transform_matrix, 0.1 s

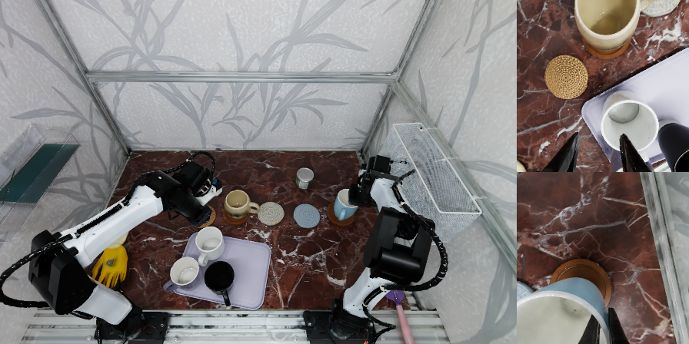R 381 -432 110, 37 -11 -92, -23 -97 2, 9. L 281 115 175, 25 -16 -95, -65 -76 -5, 39. Camera -124 -62 877, 64 0 -77, 0 -100 0
right matrix: 0.898 -0.230 0.375 0.381 -0.203 -0.973 -0.111 -0.432 0.390 0.023 -0.921 0.110; gripper: 0.009
left matrix: 0.715 -0.652 0.252 0.281 -0.634 -0.757 -0.158 0.115 0.294 -0.047 -0.955 0.175; gripper: 0.039

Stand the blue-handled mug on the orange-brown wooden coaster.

right matrix: 0.895 -0.209 0.395 0.387 -0.195 -0.978 -0.074 -0.430 0.402 -0.011 -0.916 0.097; gripper: 0.000
left matrix: 0.715 -0.652 0.252 0.281 -0.635 -0.756 -0.156 0.115 0.292 -0.048 -0.955 0.175; gripper: 0.040
